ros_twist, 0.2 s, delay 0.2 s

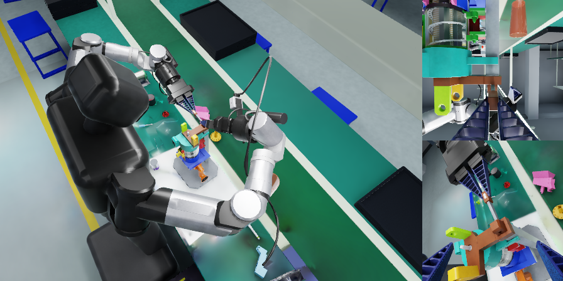R 376 -21 364, -16 82 -55, 80 -22 -56, 102. L 359 104 319, 6 -92 -39, 100 7 -1, 12. Camera 26 -536 1228, 29 45 -84, 83 -55 0

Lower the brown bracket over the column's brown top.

right_twist: {linear: {x: 0.000, y: 0.000, z: 0.000}, angular: {x: 0.00, y: 0.00, z: 0.00}}
right_gripper: {position: 0.103}
left_twist: {linear: {x: 0.001, y: -0.013, z: 0.002}, angular: {x: 0.00, y: 0.00, z: 0.00}}
left_gripper: {position: 0.000}
